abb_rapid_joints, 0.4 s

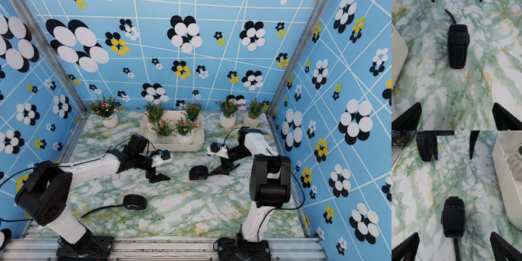R joints -1 107 76 -69 -53 -102, 314 -181 123, -8 80 -60, 100 9 -1, 88. L joints -30 97 55 -12 39 41, 291 16 97, 8 -77 -63, -99 -11 0, 87. Camera -101 -96 873, 62 -1 -78, 2 -100 3
T_ROB_R: MoveAbsJ [-1.4,107.2,76.4,-69.3,-52.8,-102.0], vmax, fine, tool0;
T_ROB_R: g_MoveTo 88.1;
T_ROB_L: MoveAbsJ [-29.5,96.7,55.1,-11.7,38.8,40.7], vmax, fine, tool0;
T_ROB_L: g_MoveTo 87.3;

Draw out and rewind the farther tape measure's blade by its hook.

T_ROB_R: MoveAbsJ [-2.1,105.9,76.1,-70.1,-51.1,-102.6], vmax, fine, tool0;
T_ROB_R: g_MoveTo 88.3;
T_ROB_L: MoveAbsJ [-29.4,97.1,55.7,-13.3,40.1,41.9], vmax, fine, tool0;
T_ROB_L: g_MoveTo 88.3;
